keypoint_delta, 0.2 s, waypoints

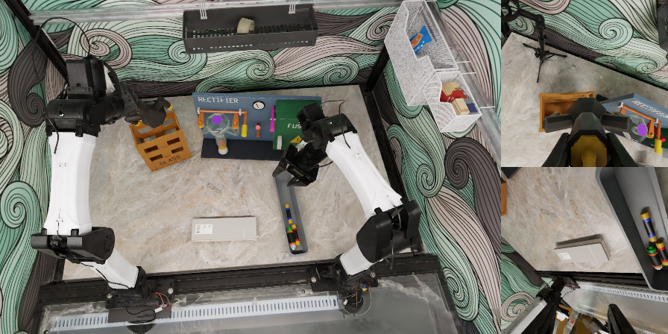R 84 778 363, -51 85 -13, 80 42 -44, 45. L -324 621 514, 3 70 72, 91 -32 27, 34. Camera 992, -1 89 46, 100 1 0

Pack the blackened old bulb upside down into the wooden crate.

R500500500504502498496498502 L492514510475499502498495500
